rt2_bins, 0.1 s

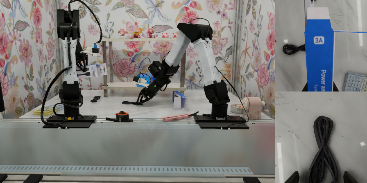R 305 29 18, 18 67 -72, 96 -27 -2, 61. L 321 321 188, 2 -32 -95, -99 13 -6, 22. Camera -1071 -17 333, 98 4 -19, 4 -100 -1

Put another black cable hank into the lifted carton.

0 128 128 128 128 128 128 87 128 128 128 128 128 128 200
